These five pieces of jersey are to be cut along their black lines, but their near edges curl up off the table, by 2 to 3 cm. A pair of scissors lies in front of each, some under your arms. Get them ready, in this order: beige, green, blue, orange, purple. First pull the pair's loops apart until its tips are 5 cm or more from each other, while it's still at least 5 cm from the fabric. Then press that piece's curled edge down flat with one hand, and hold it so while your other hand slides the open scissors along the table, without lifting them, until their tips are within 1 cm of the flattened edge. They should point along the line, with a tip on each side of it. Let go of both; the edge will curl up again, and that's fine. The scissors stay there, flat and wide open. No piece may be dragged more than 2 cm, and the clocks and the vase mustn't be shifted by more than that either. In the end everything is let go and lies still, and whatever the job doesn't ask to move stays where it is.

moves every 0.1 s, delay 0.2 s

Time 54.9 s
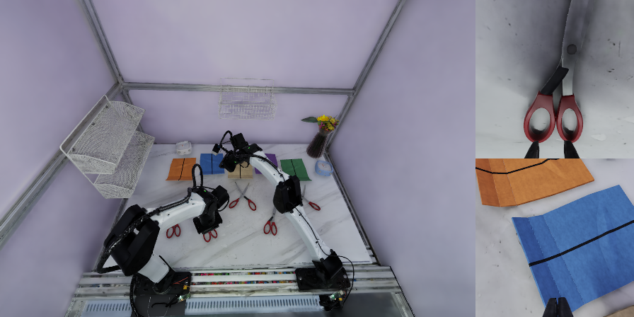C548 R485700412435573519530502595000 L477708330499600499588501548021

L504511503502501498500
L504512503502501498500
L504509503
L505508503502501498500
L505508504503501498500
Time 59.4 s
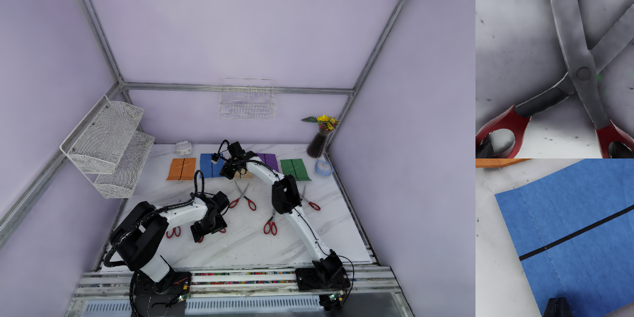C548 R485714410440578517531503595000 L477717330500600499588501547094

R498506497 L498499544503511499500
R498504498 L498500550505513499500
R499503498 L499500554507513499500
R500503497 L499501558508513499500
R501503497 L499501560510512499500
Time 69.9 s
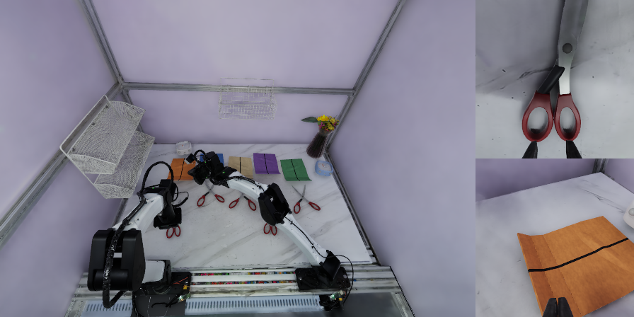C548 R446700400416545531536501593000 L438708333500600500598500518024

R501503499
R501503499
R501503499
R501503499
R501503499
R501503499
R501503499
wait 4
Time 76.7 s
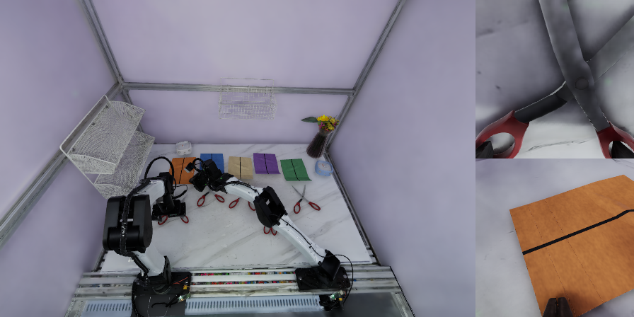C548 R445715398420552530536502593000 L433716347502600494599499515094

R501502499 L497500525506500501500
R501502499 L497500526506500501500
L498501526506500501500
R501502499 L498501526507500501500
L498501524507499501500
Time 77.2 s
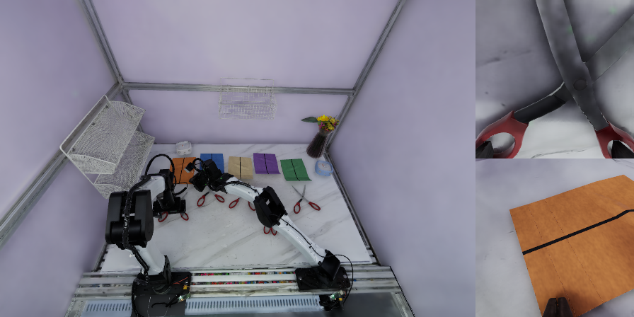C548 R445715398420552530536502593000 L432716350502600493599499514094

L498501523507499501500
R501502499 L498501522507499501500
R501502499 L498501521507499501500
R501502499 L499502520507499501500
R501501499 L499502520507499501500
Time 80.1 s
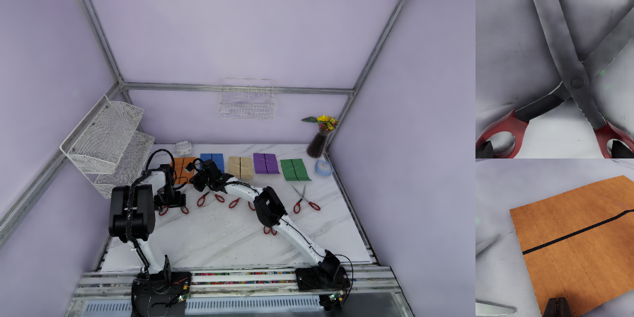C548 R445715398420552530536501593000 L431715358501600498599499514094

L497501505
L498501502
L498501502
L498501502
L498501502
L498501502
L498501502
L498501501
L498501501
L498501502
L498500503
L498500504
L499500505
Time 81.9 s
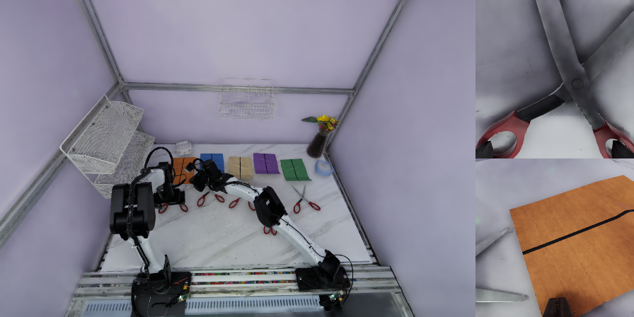C548 R445715398420552530536501593000 L429715360502600499599499515094

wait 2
R499488502502500502500 L500493501
R498475504505500505500 L500486501
R502455504504500505500 L500475500
R505436503504501505500 L501468492497501500500
R516427503500505501500 L496461484496504498500
R511429506502505504500 L497469478494504498500
R517423508501508503500 L492463476496506497500
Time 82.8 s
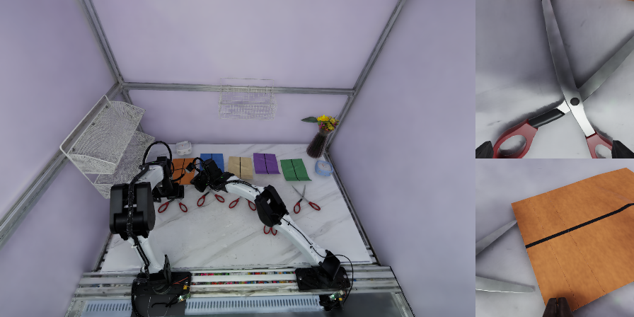C548 R448714395423558527536504593000 L428710367500600506599499515094

R523426510501512503514 L507464481498509496486
R533432509499515502507 L519463488500512494486
R536432509499517503505 L530464493501514494492
R536436507501518504500 L541473494501515493481
R534441504502519505505 L549480494501515492481
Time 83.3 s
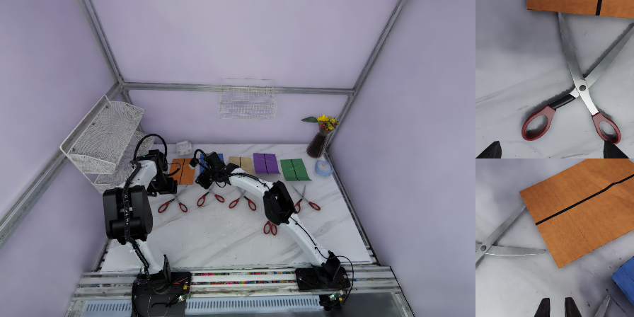C548 R459703391433570524544511589007 L424700369500599510600499509081

R533449500502518504505 L551485494501514492490
R530454498502518505509 L551485497503514492481
R528458497502518505506 L550485502505513492482
R528462496502519505500 L549485503505513492490
R527463496503519505506 L549485504505513493481
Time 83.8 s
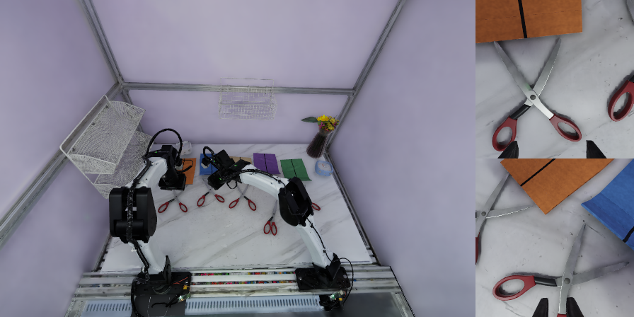C548 R478697382448581525562516577015 L440696374507598516599494490044

R526464495503519505506 L549487505505512493481
R526465495503518505500 L549490505504512493490
R525466495503518504505 L549494504503512493482
R525469494503518504505 L548495504502512493483
R525471493502518504500 L548495504503513493492
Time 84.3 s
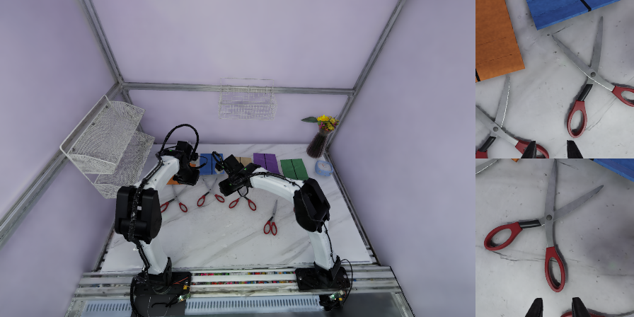C548 R492697373460588525576517563021 L455692381514596525597492475021

R525474492502518503500 L549493505503513493492
R524474492502518503500 L550493505504514493492
R525476492502518503500 L551493505504514493500
R525478491502517502500 L551494505504515493500
R525479491501517502500 L551493505504515494500
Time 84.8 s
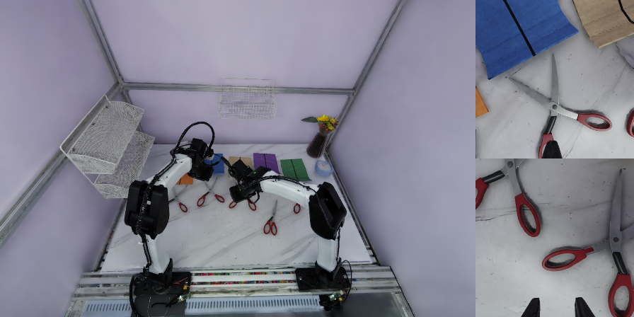C548 R507696363473594521588515546025 L471691388522593530592491461000

R525481491501517502500 L551493506504515494500
R514481500504514504500 L538494500502512495500
R515483500504514503500 L537494499502512495500
R517484499504514503500 L539494499502513495500
R524486494503516501500 L547493503503514494500
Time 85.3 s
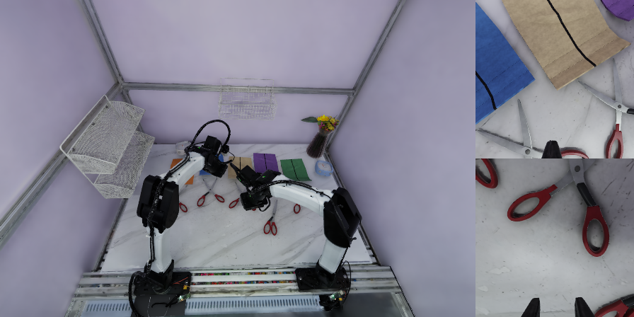C548 R520696352484598514595511529025 L487690396531588535584491447000

R516484501505513503500 L539495498501512495500
R516485503505513503500 L540496497501513495500
R519488501504514502500 L540495498502513496500
R525490495502516501500 L548493503504515495500
R516489500504513502500 L538495497502513496500
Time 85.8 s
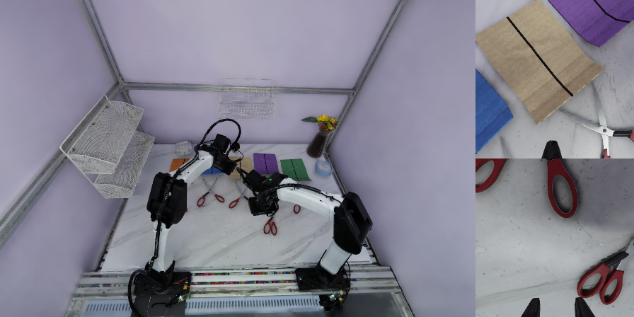C548 R530696344492599508599507516025 L500689402539584537578492437000

R515492500504513502500 L539496496502513496500
R517497499503513502500 L540496497502514496500
R524501494501515501500 L547494502503515495500
R514497501503512503500 L538496496501513496500
R504508506504511503500 L538501494501514496500
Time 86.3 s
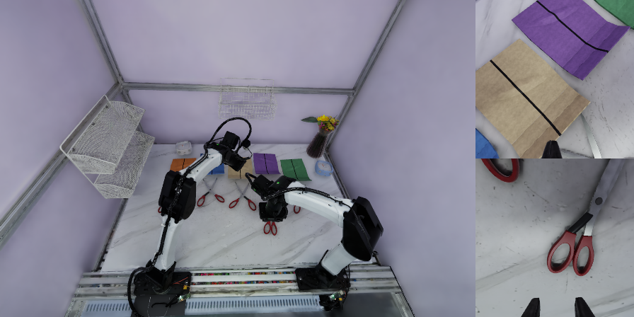C548 R542697337501600499600499501025 L513688409546580539569496428000

R497520511505509504500 L539504495501514496500
R497531512504510503500 L543505500502515496500
R492525517506508505500 L536506495501513497500
R487513523509506507500 L527512490499512498500
R484502525511504508500 L518515488498510498500
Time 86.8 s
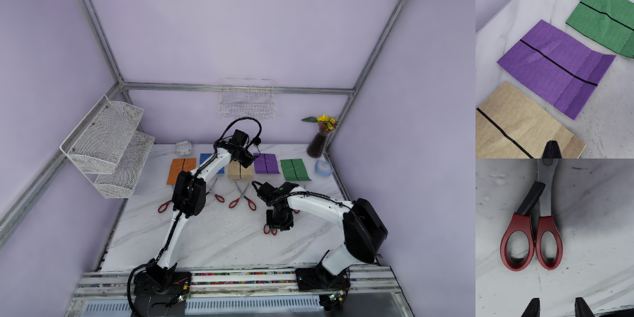C548 R550705331508599490599491491025 L526689416554574540560500420000

R484498525512503508500 L517514491498509498500
R486498523511502507500 L516513492499508498500
R486498523511502507500 L515512491498507498500
R487498522510502507500 L514508490498507498500
R488498520509502506500 L514506490498507497500
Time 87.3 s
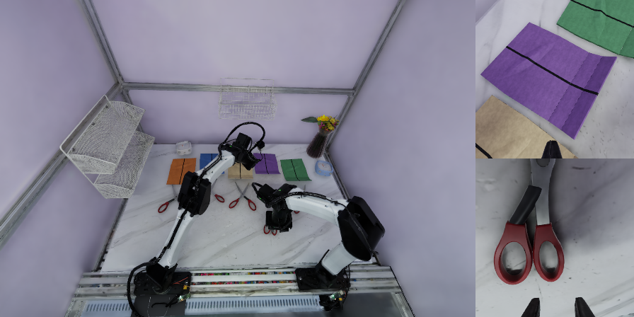C548 R549707331506599491599492488025 L530696417557573538554501416000

R490497517508501505500 L514506490498507497500
R492497513506501504500 L513506490498506498500
R495497509505500502500 L512506490498506498500
R497497506504500501500 L511503489497506498500
R499497504 L511501488497505498500
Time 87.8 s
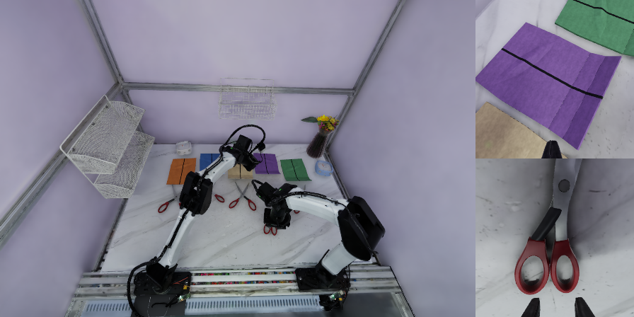C548 R546708335501600496599498486025 L532699419558572537553502415000

R500497501 L510498487497505498500
L509498486497505498500
L509499486497505499500
L508499486496505499500
L507500486496504499500
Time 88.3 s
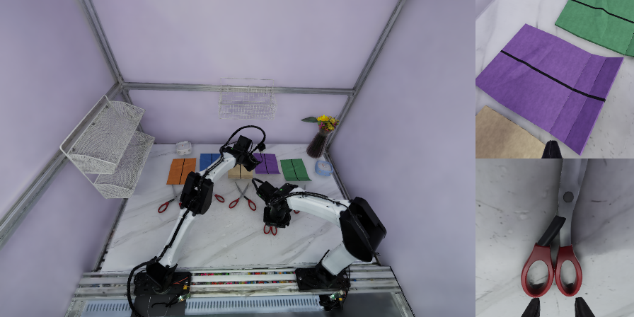C548 R546707336501600499599499486025 L532699419559572537552502415000

L506500488497503500500
L503500492
L500500495
L498499499
L497498500
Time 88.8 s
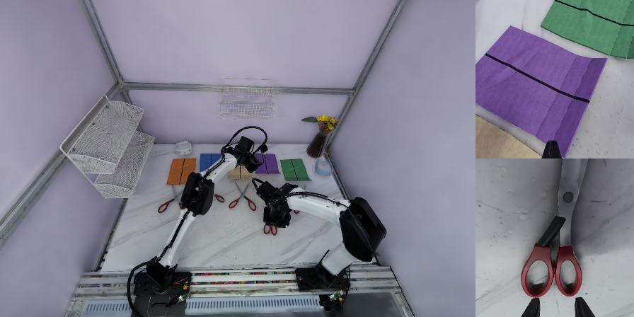C548 R546707337501600499599499486025 L535699416561572533548499412000

L498498501
L498497502
L498497502
L499497501
L499497501
L500497501
L499497501
L500497501
L500497501
L500497500
L499497501
L499498501
L500498500
R497506501 L500498500
R495512501500501500500 L500498500
R495512501 L500497501
R496517500 L500497501
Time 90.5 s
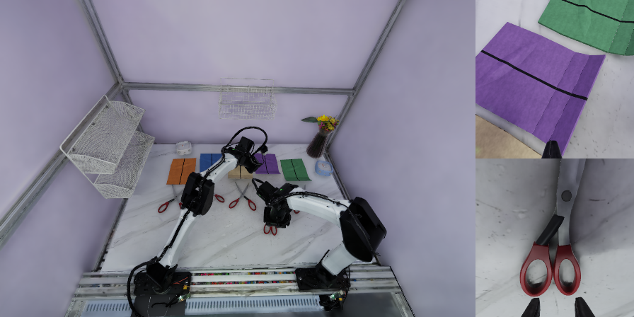C548 R546707336501600499599499485025 L535700415561573532548499412000

R498520498 L500497501
R500522497 L500497501
R501519496497500498500 L500497500
R501518496 L501498500
R501519496
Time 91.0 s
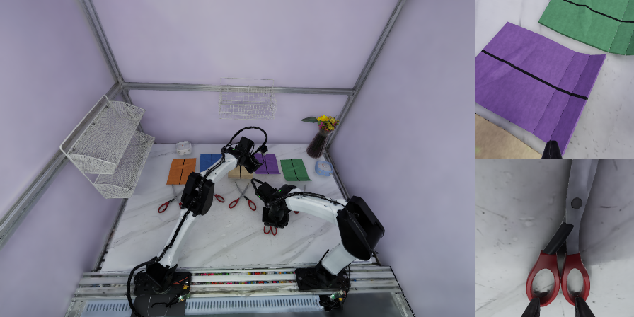C548 R545709337500600500599501484025 L535700415561573532548499412000

R502521496
R502521495
R502518495
R501514496
R502512496
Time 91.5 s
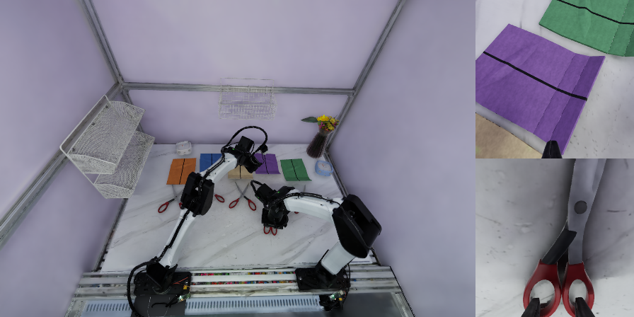C548 R545712338500600500599500484025 L535699415561572533548499412000

R502512495
R502512495
R503512495
R502510495
R501506496
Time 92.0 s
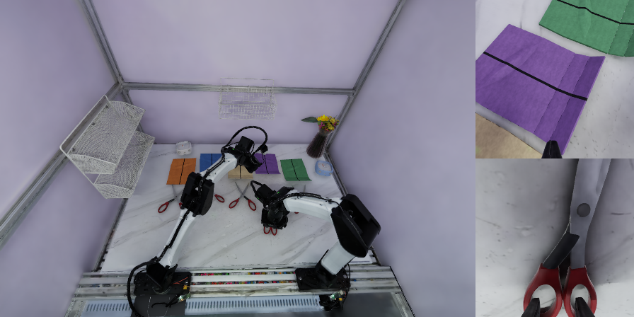C548 R545713338500600500599500484025 L535699415561572533548499412000

R499502498
hold
hold
hold
hold
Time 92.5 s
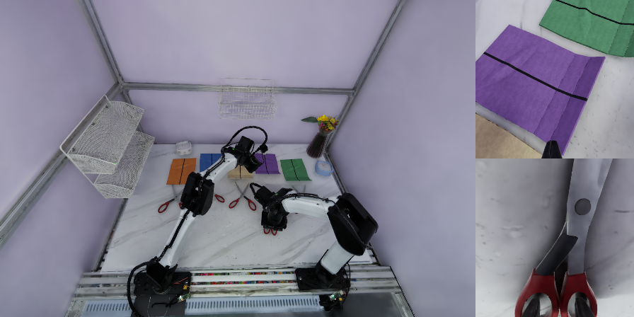C548 R545715337501600499599499485025 L535699416561572533548499412000

R500500499500500500518
R500500500500500500518
R500500500500500500510
hold
hold
hold
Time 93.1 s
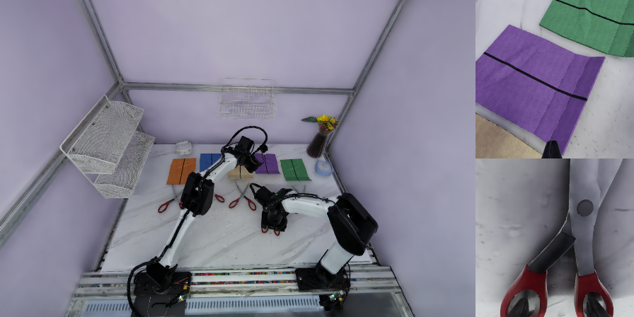C548 R545715336501600498599498484042 L535699416561572533548499412000

R500500500500500501517
R500500500500500501517
R500500500500500500510
hold
hold
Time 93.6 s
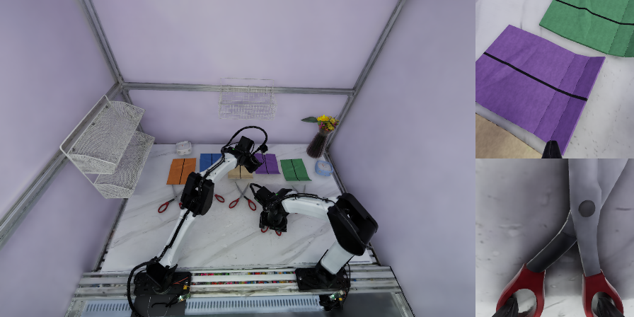C548 R545716336501600498599499484059 L535699416561572533548499412000

hold
R500499501500500500518 L501508499499500501500
R500499501500500500518 L503515498
R500499501500500500528 L504523497498500503500
R500499501500500500518 L505530496497500504500
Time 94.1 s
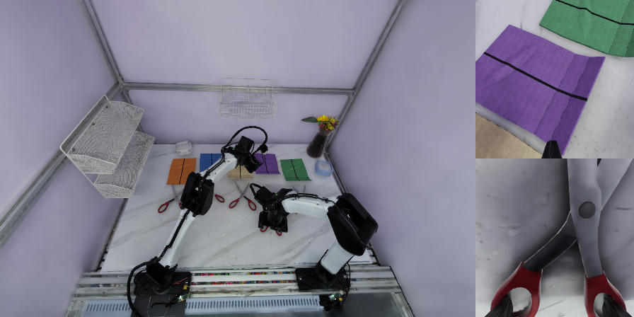C548 R545716336501600498599499484072 L535699416561572533548499412000

R500499501500500500510 L504539493496500505500
L504546493495500505500
L501549493495500506500
L500550493495500506500
L499542493496500505500
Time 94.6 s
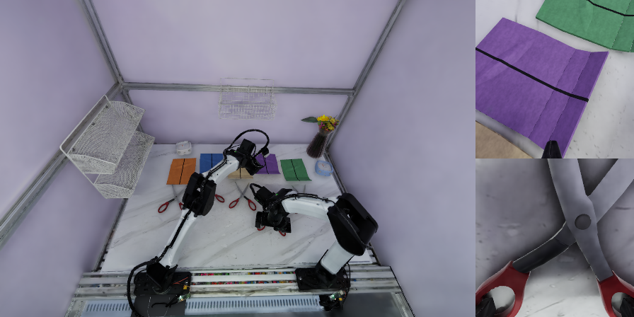C548 R545716336501600498599498484094 L536704415559574533548500412000

L499532494496500504500
R501499507500498500500 L500523495497500503500
R503498514500496500500 L500519497498500502500
R506499525500491500500 L500519496498500502500
R510500533500487500500 L500519496497500502500
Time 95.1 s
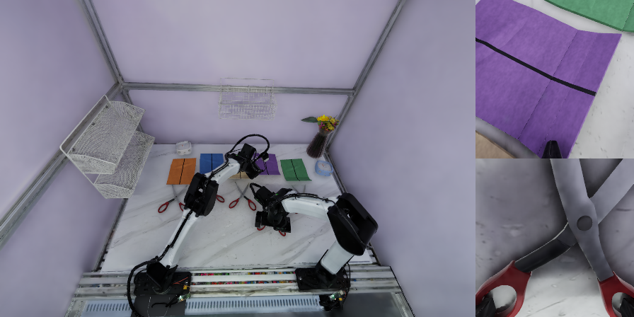C548 R545715337501600498599499485094 L536711414557576532549500413000

R511501538500484500500 L499519495497500502500
R511502541501482500500 L499515496497500502500
R510503543502481500500 L499508497
R510504542502482500500
R507504530502486499500
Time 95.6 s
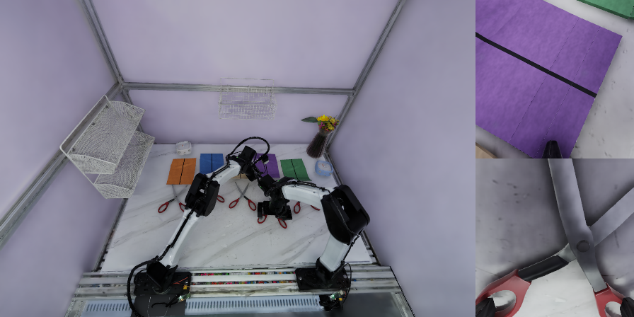C548 R548714350500600496600499496094 L536716413556577530549499413000

R505502526502489499500
R505502522502492499500
R506502523501494498500
R506502518501496498500
R505503516501497498500
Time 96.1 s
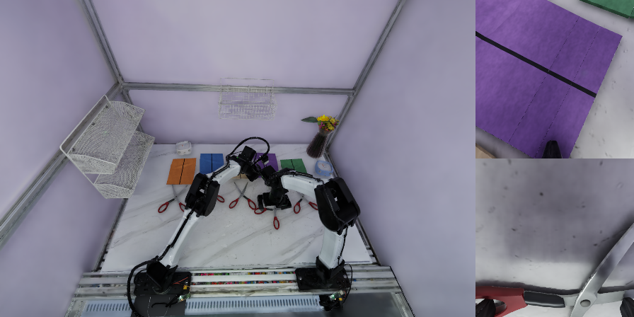C548 R549715361499600497600501510094 L536716413556577530549499413000

R505503514501498498500
R504504515
R504504516
R504505516503500498500
R504505517503500499500
